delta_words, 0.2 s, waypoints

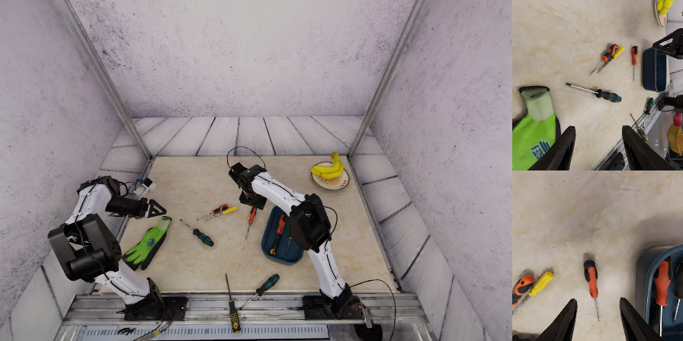R -6 788 500, 9 97 22, 93 0 -37, 47. L -380 732 428, 64 74 22, 77 -59 -25, 51. Camera 889, 0 75 66, 100 1 0

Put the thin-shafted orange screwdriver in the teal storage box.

R left 15 down 27 near 2 tipnear 2 ccw 1 tipright 1 open 1 L right 0 tipaway 0
